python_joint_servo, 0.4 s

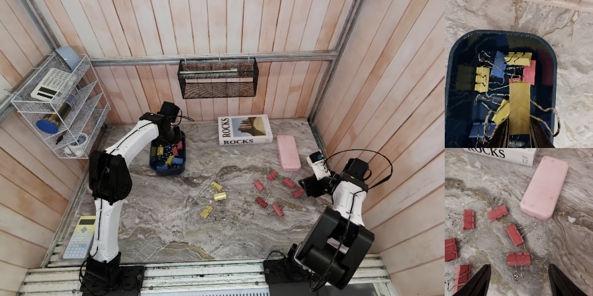R joints -40 73 46 -36 -37 -51, 283 -405 131, 66 25 -71, 34 -94 -1, 62. L joints -20 130 120 -54 -12 -28, 521 146 118, 45 5 -89, 16 -99 3, 20. Camera -142 -72 857, 64 -1 -77, -4 -100 -2
right.servo_j([-0.694, 1.267, 0.796, -0.631, -0.653, -0.884])
right.gripper.move(0.062)
left.servo_j([-0.355, 2.276, 2.087, -0.951, -0.203, -0.487])
left.gripper.move(0.020)

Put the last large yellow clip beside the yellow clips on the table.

right.servo_j([-0.698, 1.254, 0.801, -0.655, -0.658, -0.887])
left.servo_j([-0.357, 2.244, 2.060, -0.972, -0.203, -0.489])
left.gripper.move(0.006)
